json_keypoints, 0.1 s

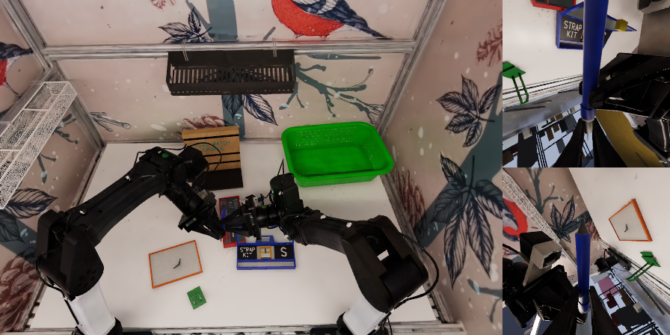R 256 13 185, -11 98 -17, -49 -20 -85, 13. L 217 24 213, -41 -61 -67, 34 -79 51, 12. Camera -116 -58 876, 63 0 -77, -2 -100 -1
{"right": {"points": [268.8, -104.5, 205.9, 263.7, 16.3, 199.1, 247.9, 9.6, 171.3]}, "left": {"points": [266.7, 98.1, 294.0, 222.8, 11.7, 221.5, 211.7, 37.1, 205.1]}}

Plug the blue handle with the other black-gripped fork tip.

{"right": {"points": [266.0, -103.4, 208.0, 254.9, 16.0, 197.6, 245.4, 12.0, 180.5]}, "left": {"points": [257.2, 100.2, 299.3, 214.5, 19.5, 220.8, 207.8, 35.4, 210.6]}}
